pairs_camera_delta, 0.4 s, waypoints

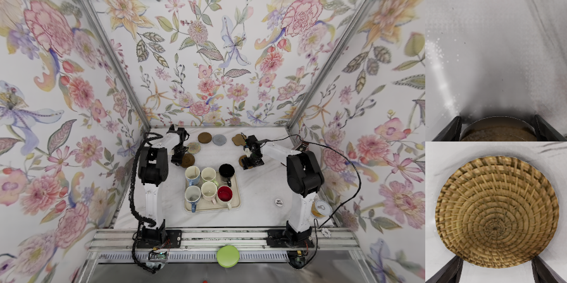R 241 163 881, -1 59 81, 96 -21 17, 78. L -221 120 915, -14 61 78, 11 -77 63, 77. Camera 793, 0 -64 -77

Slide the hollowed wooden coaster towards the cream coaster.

R: position x=-3 y=-6 z=+20 rotation rx=-0.9 ry=+0.4 rz=+0.0 grip=+1 | L: position x=+72 y=+10 z=-4 rotation rx=-1.6 ry=-2.0 rz=-7.7 grip=+1
